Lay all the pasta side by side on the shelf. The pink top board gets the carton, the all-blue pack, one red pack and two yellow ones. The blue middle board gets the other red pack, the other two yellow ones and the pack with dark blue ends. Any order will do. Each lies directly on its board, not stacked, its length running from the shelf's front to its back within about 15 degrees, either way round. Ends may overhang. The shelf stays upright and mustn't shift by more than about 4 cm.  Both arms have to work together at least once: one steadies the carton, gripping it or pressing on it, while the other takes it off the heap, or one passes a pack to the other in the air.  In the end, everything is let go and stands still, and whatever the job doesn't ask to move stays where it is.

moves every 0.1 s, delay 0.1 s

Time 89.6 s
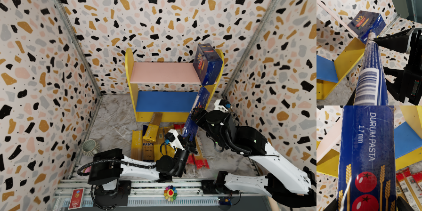C550 R549626342481542589577563487074 L547633324536463586553433448020

R499500500500499500521 L502497497
R500506499 L498492497502502496490
R501511499497499495500 L494487498501501493490
R501513499497499495500 L491484499501500491490
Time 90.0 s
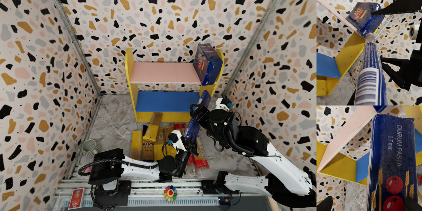C550 R549622343479538590573567489094 L550637324541466584557438447019

R504507486497499495500 L490484499501499491490
R507501473497499495500 L491484499501499491490
R511500466496499494500 L479477499499498488490
R519499468497502495500 L468472498497497487490
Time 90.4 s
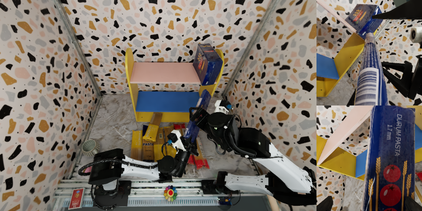C550 R546622335474540588575565493094 L549635324540464584554436446019

R525516481496504492500 L460468505494495486490
R525531492494503489500 L455465512492494484490
R523538499494502488500 L458470518490493485490
R519545501493499486500 L466480527489492488490
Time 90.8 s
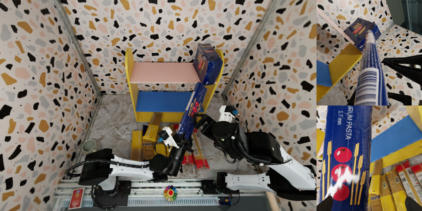C550 R552626331476544586578562490094 L538621324533459585542426448019

R513549500491496485500 L474488535489491491490
R510551500490493485500 L479490538488492492490
R504535500493494490500 L487492527491494495490
R503535499493493490500 L487487527491495493490
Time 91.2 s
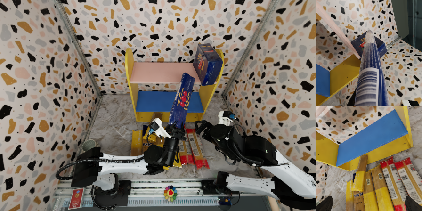C550 R558641331481555581586550486094 L530618335523463590538418457019

R503537499493492490500 L486483530492495491490
R507546500492492488500 L483479537491495489490
R505534500494493491500 L485483528493496491490
R503533500494492491500 L488484527493497491490
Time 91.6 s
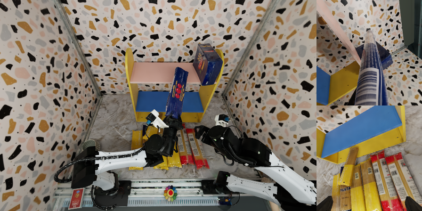C550 R561653330482562576591541488094 L526614346514467594533412465019

R503536500493491491500 L490484528493498491490
R507546501491491488500 L489480535493497490490
R504534499493493491500 L490484528494497492490
R502533499493492491500 L490490529493496492490
